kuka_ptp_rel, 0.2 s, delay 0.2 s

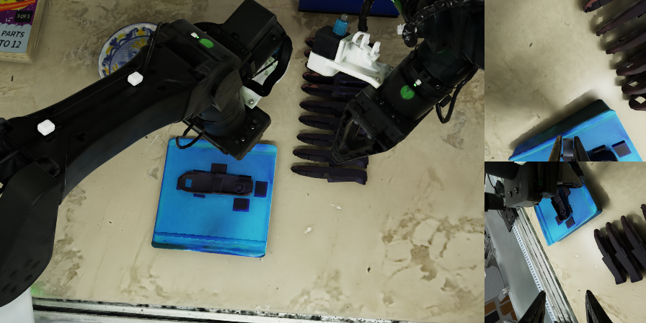R joints 22 106 85 -77 -40 -28, 255 -89 139, -34 56 -75, 59 -50 -64, 39. L joints -39 113 84 -54 3 0, 298 49 53, 4 -11 -99, -63 -77 6, 9. Camera 3 2 860, 31 4 -95, 1 -100 -4

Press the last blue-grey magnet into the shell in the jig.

R: GRIP(37.7)
L: PTP_REL {A1 -1.41, A2 -3.44, A3 -3.72, A4 0.13, A5 -0.87, A6 -8.51}
L: GRIP(0.0)
